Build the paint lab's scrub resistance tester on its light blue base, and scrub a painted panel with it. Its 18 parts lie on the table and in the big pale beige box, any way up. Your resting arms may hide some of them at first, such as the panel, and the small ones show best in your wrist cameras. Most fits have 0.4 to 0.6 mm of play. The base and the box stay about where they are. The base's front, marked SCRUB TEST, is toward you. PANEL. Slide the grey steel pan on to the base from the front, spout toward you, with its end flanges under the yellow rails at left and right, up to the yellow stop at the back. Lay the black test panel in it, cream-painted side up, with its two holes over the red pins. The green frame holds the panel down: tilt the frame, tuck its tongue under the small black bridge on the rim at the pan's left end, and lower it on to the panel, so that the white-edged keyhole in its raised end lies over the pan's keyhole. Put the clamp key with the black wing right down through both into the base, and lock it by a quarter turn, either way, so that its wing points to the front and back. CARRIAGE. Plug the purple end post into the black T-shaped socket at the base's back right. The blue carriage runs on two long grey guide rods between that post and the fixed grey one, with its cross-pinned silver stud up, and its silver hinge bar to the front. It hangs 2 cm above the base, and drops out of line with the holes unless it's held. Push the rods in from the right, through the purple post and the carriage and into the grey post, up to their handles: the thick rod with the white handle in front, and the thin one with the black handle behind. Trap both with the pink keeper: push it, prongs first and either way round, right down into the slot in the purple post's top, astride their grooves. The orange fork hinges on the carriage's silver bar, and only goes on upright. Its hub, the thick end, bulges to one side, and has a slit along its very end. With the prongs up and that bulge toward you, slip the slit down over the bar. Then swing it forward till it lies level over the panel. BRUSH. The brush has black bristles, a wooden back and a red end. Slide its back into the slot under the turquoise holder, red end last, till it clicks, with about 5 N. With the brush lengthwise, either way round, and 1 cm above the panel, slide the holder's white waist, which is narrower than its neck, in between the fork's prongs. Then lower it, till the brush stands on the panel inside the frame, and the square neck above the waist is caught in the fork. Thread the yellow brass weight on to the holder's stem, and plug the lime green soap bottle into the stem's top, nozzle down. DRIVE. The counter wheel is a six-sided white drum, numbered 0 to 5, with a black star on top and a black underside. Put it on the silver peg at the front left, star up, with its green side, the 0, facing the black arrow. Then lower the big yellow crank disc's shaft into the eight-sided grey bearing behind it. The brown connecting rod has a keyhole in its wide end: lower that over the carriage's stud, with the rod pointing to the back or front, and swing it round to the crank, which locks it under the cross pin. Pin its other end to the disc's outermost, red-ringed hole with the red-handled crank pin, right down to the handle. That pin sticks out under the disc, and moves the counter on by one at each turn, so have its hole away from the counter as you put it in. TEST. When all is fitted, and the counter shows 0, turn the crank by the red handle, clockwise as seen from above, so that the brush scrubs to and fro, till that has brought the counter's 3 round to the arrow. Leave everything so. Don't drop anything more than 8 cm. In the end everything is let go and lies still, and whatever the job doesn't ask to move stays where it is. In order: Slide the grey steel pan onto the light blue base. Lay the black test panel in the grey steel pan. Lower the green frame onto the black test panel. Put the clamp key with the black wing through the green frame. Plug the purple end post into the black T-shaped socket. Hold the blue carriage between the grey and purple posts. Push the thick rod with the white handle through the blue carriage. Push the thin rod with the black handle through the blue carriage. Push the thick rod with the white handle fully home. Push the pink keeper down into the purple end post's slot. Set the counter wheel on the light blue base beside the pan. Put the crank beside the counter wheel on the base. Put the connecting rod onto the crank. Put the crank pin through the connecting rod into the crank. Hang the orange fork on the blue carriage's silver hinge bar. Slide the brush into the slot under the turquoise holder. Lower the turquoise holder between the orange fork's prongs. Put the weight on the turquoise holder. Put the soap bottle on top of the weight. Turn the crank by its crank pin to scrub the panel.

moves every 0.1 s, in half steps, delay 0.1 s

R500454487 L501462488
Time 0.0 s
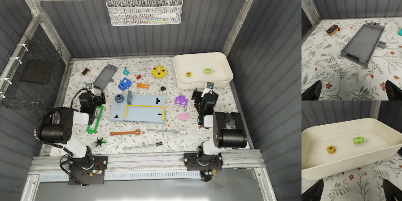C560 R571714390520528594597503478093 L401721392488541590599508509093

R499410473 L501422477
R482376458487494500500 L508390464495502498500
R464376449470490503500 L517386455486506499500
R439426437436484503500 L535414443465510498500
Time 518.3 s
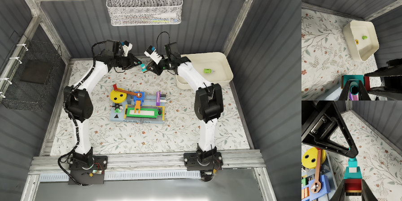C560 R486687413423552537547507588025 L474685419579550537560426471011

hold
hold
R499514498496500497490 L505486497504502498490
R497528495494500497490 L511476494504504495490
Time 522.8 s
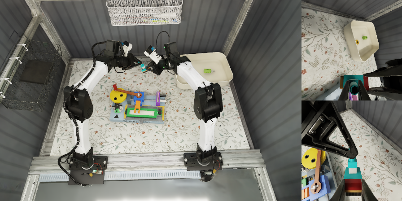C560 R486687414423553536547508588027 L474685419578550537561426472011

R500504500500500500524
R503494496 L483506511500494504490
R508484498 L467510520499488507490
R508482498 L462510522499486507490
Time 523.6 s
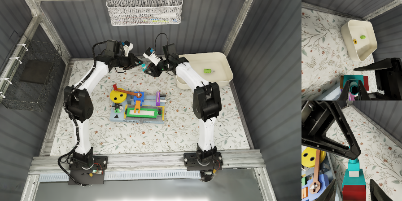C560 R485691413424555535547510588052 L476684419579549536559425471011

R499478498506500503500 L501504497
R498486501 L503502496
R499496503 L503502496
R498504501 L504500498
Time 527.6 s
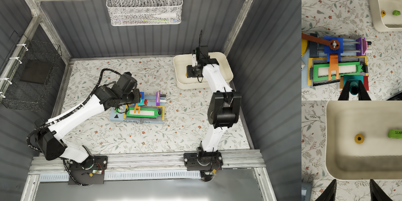C560 R553702411494585553600503506052 L473687359533577554594468487011

R512510496496504493500 L461562464536478546490
R510508497496504493500 L463556486536482538490
R510508497494504494500 L468548499536484529490
R507508496495504496500 L471552504528488523490
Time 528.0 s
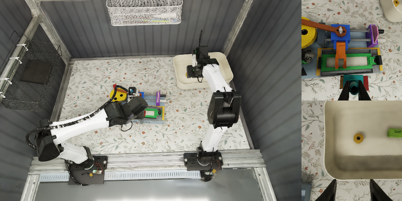C560 R554702411496585552600502505052 L473696350519575564598487486011

R505506497 L471560504523490522490
L472558506517490518490
R501494502 L472556506512490518490
R499494503 L473542510510492515490
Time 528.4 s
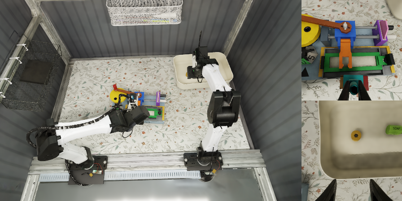C560 R554704410498586550600501503052 L471703349515572568599493486011

R499494503 L472534508508492516490
R499494503 L474528507508492514490
R499494503 L474522507508494514490
R497494504 L474522507506494515490
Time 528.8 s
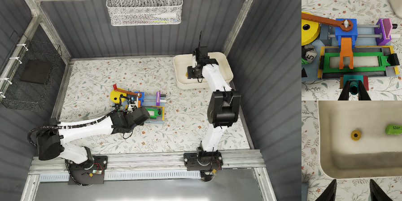C560 R555704410498586550600501503052 L471705350514571569599493487011

R499496503 L473522505507494517490
L472522506507494517490
L472522506507494517490
L475520504506494515490
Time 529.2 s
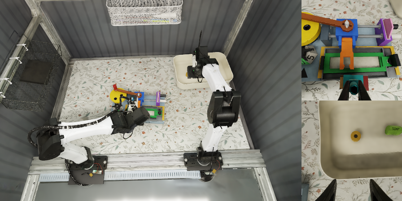C560 R555703411498586551600501503052 L470706350513571570599494488011

L484510504505496509490
L490502503503498505490
L496500500
hold
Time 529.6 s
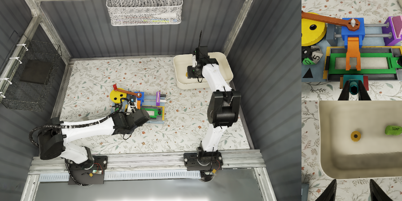C560 R555703411498586551600501503052 L468707350508570571599500490011

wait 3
L501506502
L501510506497498499490
L503514510
L505512509
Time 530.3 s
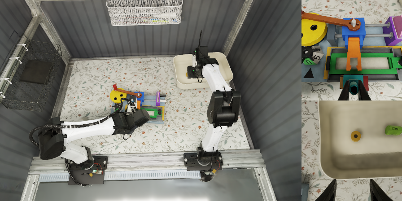C560 R555703411498586551600501503052 L468708351507570571599501490011

L506506508
L504504507499498494490
L503502505
L503504505
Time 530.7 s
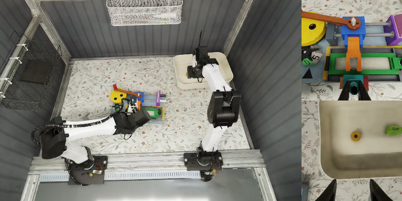C560 R555703411498586551600501503052 L468709351506570571600501490011

L503502505
L504502503
L504502500
L504502498
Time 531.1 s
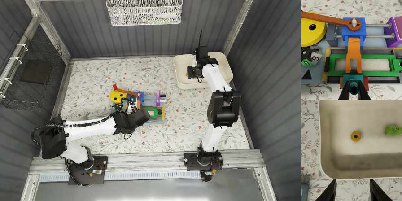C560 R555703411498586551600501503052 L468709352507570571600500491011

hold
hold
hold
hold
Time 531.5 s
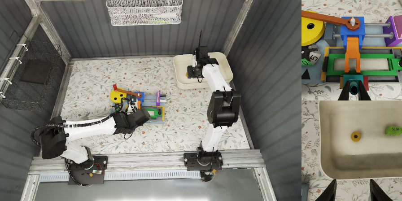C560 R555703411498586551600501503052 L469709351508570571600499490011

hold
L498502501
L496502502501500502490
L496502502
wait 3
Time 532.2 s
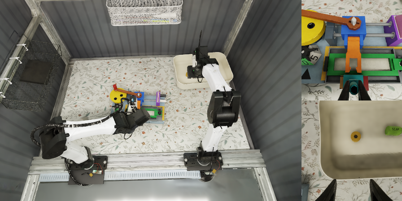C560 R555703411498586551600501503052 L468710352507570571600499491011

L499498507
L500500513
L501500515
L504500516
L507498517
L507496517
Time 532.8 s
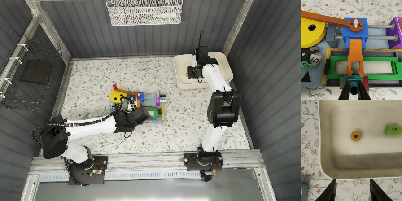C560 R555703411498586551600501503052 L468710354506570571600499492011

L509494518
L511492517
L512492518
L500500500500500500490
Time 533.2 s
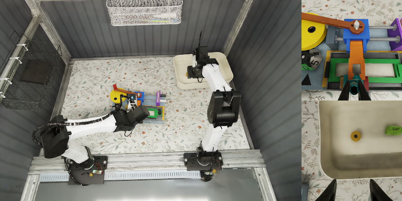C560 R555703411498586551600501503052 L467711355506571571600500491011

hold
L499498498
hold
L498496496
L497494495
L498494496
L498494496
L498496496
L504490495
L509486495506500499490
L507486496
L504486500
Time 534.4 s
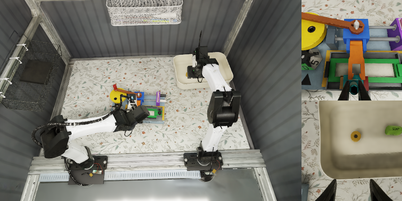C560 R555703411498586551600501503052 L468710355506570571600500491011

L503488501
L502488504
L501488502
L502488504
L503490501
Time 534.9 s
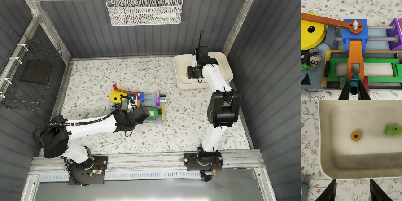C560 R555703411498586551600501503052 L468710355506570571600500491011

L503490501
L503492501
L502492504
L502494504
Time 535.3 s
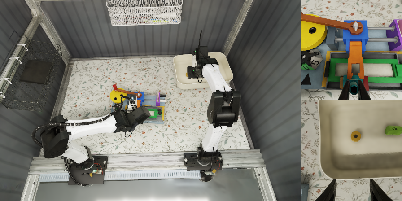C560 R555703411498586551600501503052 L468710355506569572600500492011

L503494501
L503496501
hold
hold
